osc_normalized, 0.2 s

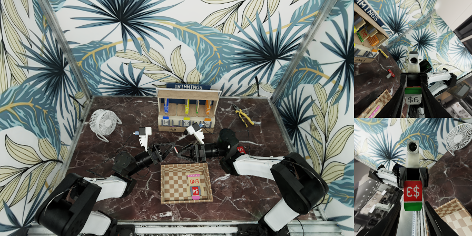R 237 31 212, -15 99 -1, 56 8 -82, 43. L 266 60 234, 42 -88 20, -56 -8 82, 31. Camera -115 58 879, 62 -2 -78, -1 -100 2

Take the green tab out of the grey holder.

[0.002, -0.002, 0.002, -0.003, 0.024, -0.002, 0.03, 0.000, 0.000, 0.000, 0.000, 0.000, 0.000, 0.46]
